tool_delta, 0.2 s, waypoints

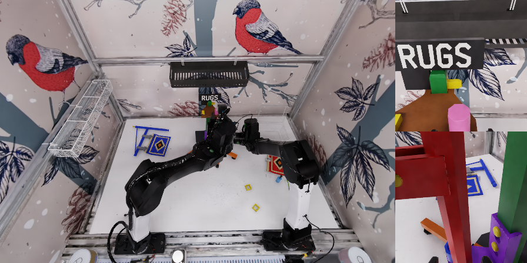R 91 725 572, -95 21 21, 23 8 97, 30. L 81 547 559, -6 3 100, 100 3 6, 31. Camera 876, -1 76 65, 100 1 0

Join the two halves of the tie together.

R520498461500505490501 L512481463500500501501
